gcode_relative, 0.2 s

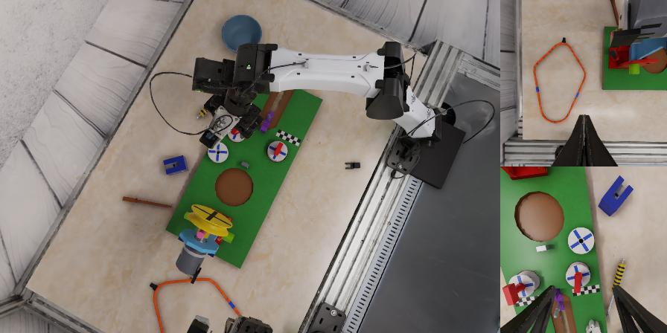R 454 -85 115, 9 30 -95, 99 -16 5, 79. L 242 301 195, 41 0 -91, 2 -100 1, 0. Camera 318 72 845, 6 -12 -99, -89 -46 0

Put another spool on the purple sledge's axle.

T1 G91 G1 X4.4 Y13.3 Z0.9 A0.7 B-0.3 C-0.3 S79.0
